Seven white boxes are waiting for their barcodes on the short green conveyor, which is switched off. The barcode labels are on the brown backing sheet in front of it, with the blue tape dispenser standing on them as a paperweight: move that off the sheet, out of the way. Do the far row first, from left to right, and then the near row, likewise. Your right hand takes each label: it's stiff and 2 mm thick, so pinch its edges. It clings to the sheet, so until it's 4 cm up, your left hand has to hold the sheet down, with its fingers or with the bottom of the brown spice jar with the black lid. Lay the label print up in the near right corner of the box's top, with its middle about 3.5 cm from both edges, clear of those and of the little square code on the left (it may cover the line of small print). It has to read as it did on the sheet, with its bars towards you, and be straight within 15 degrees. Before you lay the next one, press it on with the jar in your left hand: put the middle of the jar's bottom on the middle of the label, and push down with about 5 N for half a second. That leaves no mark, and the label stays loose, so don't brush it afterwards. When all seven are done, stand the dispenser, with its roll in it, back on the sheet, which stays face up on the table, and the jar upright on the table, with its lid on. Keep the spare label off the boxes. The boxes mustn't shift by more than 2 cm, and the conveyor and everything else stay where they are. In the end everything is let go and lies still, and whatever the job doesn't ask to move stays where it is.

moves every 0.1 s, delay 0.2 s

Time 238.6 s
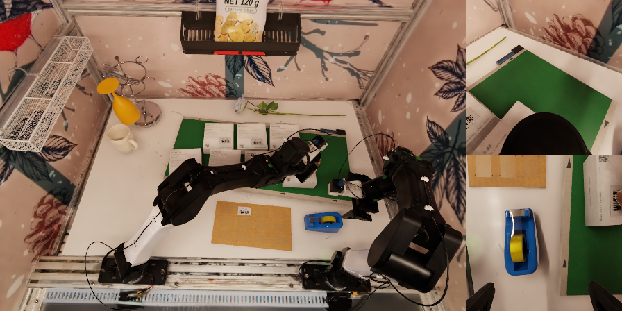C557 R586692330465593508509495599093 L570689365575551543550500413042

R490500475493494502500 L498517494499502503490
R490499478493496503500 L498516494499501503490
R491498481493497503500 L499513495
R492498484493498504500 L500508497
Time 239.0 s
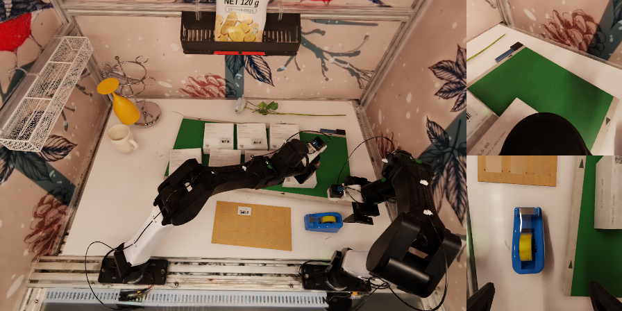C557 R586693327466594506505495600093 L569692364574553542549501413042

R491498484493498504500 L500506497
R491498485493499504500 L500506497
R491498485493499504500 L500506497
R492498486494499503500 L500506497
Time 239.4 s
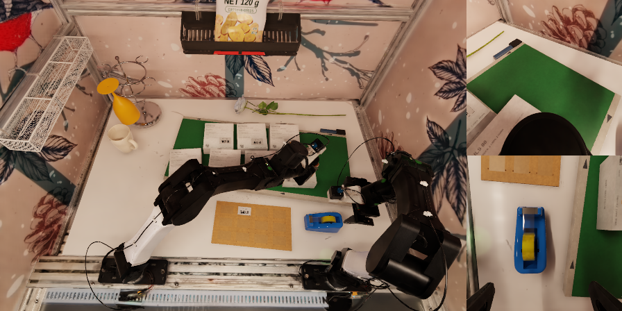C557 R585693326466594505504496600093 L569692364574552542549501413042

R494499489495499503500 L500506497
R496499493497499502500 L500506497
R498499496 L500506497
L500506497
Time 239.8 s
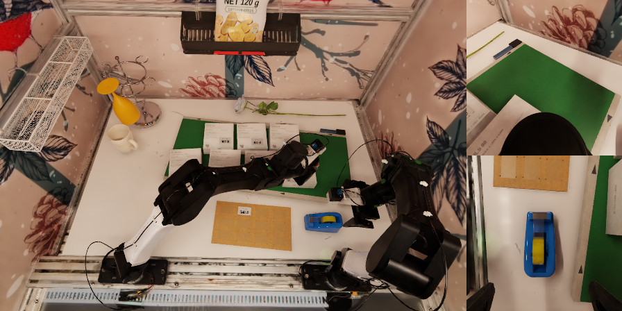C557 R584692323463593500503501600093 L569692364574552543549501413042

L499505498
L499506498
L499505498
L499505498
